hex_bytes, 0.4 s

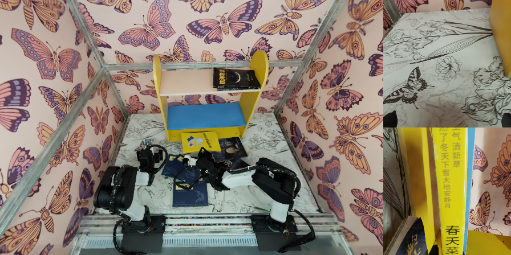R 48 753 462, -10 24 97, -1 -97 24, 13. L -255 804 498, -16 40 90, 99 11 13, 94. Camera 883, -1 77 64, 100 2 0

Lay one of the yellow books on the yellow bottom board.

92F7C69D680F80D7EAFFF800800800800800800000
